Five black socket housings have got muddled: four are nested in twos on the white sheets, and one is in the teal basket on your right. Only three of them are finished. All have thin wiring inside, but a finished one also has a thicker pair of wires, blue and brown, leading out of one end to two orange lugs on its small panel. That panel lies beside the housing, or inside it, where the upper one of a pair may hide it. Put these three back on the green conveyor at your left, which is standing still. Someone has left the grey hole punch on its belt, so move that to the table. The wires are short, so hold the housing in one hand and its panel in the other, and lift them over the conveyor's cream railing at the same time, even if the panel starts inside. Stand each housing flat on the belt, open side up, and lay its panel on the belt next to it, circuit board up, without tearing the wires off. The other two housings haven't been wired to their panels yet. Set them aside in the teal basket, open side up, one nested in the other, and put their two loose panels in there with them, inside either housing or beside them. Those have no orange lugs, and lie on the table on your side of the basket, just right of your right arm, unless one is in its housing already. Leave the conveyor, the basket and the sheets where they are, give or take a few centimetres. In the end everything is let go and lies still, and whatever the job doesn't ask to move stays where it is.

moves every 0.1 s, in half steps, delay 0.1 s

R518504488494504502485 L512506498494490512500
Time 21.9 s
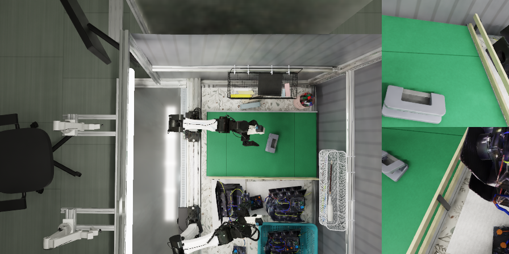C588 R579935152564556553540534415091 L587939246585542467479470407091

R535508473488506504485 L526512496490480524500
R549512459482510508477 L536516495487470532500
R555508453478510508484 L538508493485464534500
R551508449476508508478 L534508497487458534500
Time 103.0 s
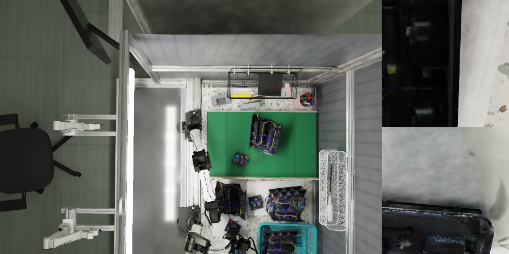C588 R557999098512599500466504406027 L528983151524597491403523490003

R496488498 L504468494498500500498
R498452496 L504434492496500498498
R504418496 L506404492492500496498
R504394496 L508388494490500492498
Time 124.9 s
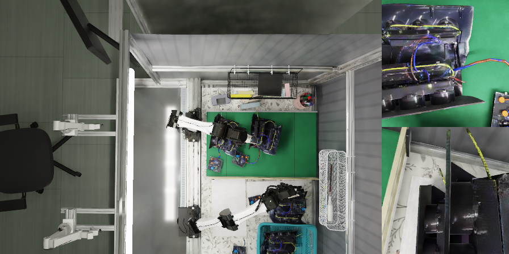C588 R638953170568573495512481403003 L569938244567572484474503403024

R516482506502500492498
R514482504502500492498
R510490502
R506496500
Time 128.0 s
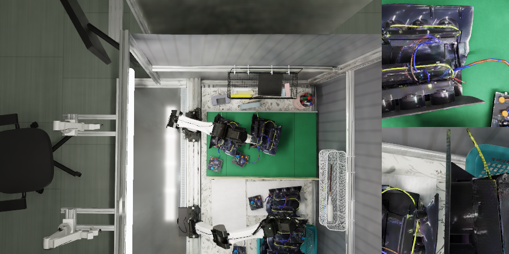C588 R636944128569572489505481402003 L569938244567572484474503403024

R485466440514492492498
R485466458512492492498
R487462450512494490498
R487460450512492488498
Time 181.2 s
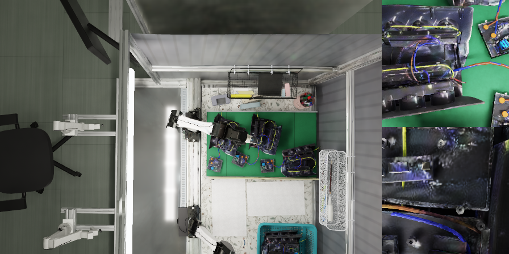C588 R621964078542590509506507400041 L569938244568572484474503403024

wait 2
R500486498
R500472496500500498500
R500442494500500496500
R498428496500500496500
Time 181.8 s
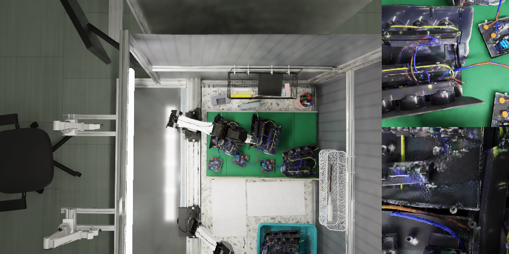C588 R622956076546588507505505400041 L569938244568572484474503403024

R470418503
R444430507504498504500
R412474512506498514500
R398488514506496512500
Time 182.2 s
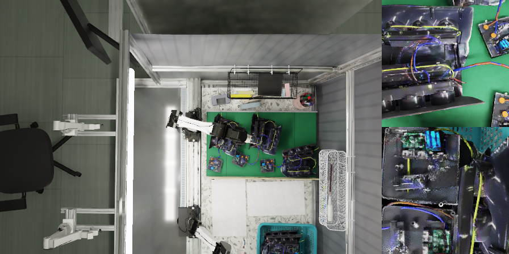C588 R614944074548588504502504400041 L569938244568572484474503403024

R402498518504494508500
R416504514504492504500
R434510507502490500500
R448514505504490498500
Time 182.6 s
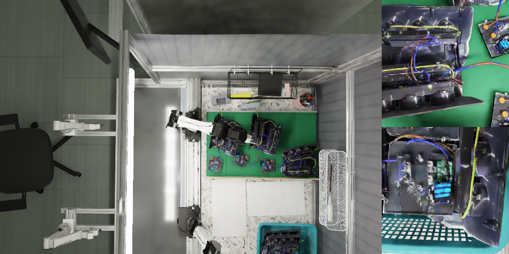C588 R600943074545589504501504400041 L569938244568572484474503403024

R458512505504490498500
R476508508504490496500
R482508510504490496500
R486510510504490498500
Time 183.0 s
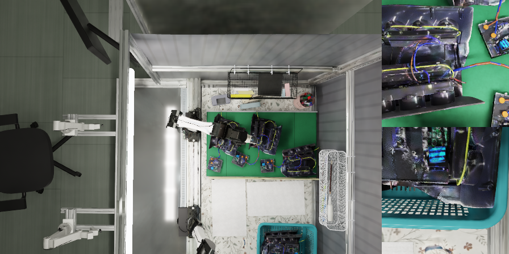C588 R593943073546589504501504400041 L569938244568572484474503403024

R484510508504490498500
R486510508504490498500
R486510510506492498500
R488510510506492498500
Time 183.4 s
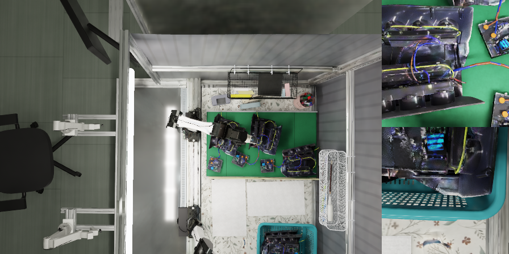C588 R589944073546589504501504400041 L569938244568572484474503403024

R490510510506492498500
R492510510504490500500
R498508512504490500500
R502508514506492500500
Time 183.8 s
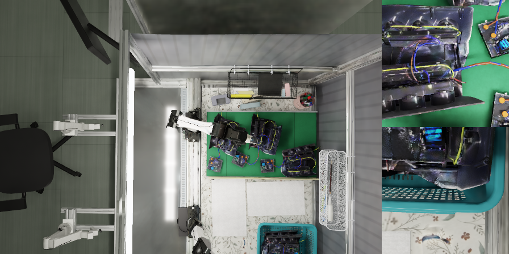C588 R587944072547588504502504400041 L569938244568572484474503403024

R502510514506492500500
R502510514506492500500
R502510514506492500500
R502508512504494500500
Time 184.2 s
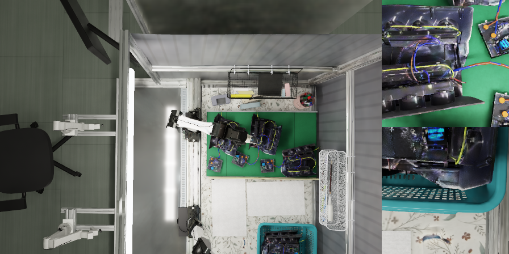C588 R587945073547588506504505400041 L569938244568572484474503403024

R502504508
R502504504
hold
hold
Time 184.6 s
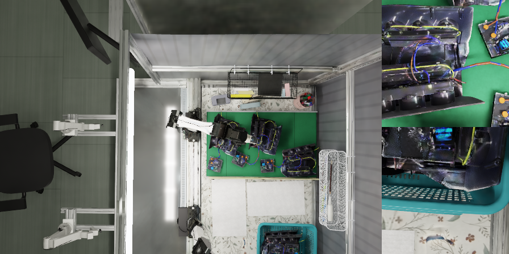C588 R587945074547588507505506400041 L569938244568572484474503403024

hold
hold
hold
hold
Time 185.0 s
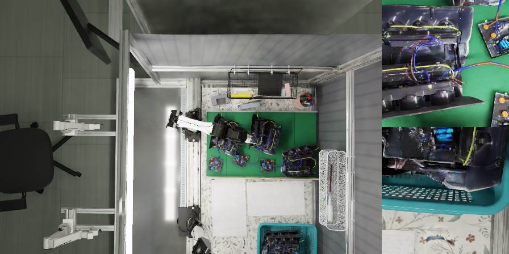C588 R587945074547588507505506400041 L569938244568572484474503403024

hold
hold
hold
hold
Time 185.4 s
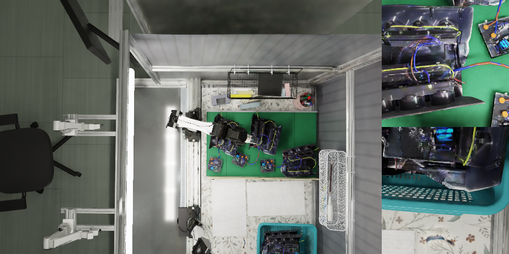C588 R587945074547588507505506400041 L569938244568572484474503403024

hold
hold
hold
hold
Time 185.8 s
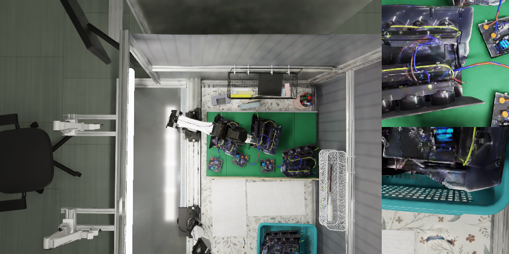C588 R587945074547588507505506400041 L569938244568572484474503403024

done
